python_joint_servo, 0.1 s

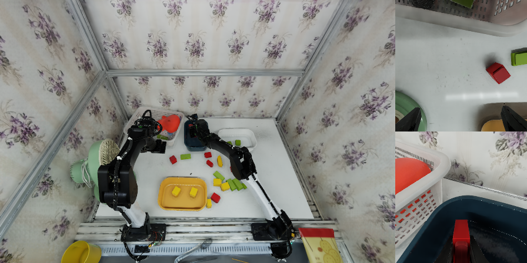R joints 32 159 133 -1 5 7, 611 88 63, 80 42 -43, 43 -90 -8, 15. L joints -3 99 83 -60 1 1, 369 287 141, 26 -1 -97, -5 -100 0, 89. Camera -123 64 889, 64 -1 -77, -1 -100 1
right.servo_j([0.562, 2.780, 2.319, -0.010, 0.093, 0.120])
right.gripper.move(0.015)
left.servo_j([-0.057, 1.722, 1.448, -1.044, 0.014, 0.014])
left.gripper.move(0.089)

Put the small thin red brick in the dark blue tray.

right.servo_j([0.559, 2.797, 2.324, 0.002, 0.091, 0.117])
right.gripper.move(0.000)
